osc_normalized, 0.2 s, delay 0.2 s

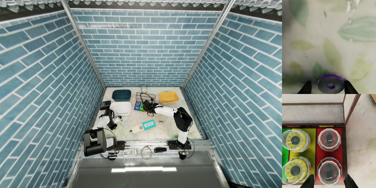R 353 -63 64, 54 -12 -83, -19 -98 2, 44. L 173 338 14, 2 1 -100, -70 -71 -2, 46. Camera -107 61 891, 63 -1 -77, -1 -100 1

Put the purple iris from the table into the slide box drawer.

[0.113, 0.050, 0.131, 0.002, -0.069, -0.009, 0.06, 0.000, 0.000, 0.000, 0.000, 0.000, 0.000, 0.01]
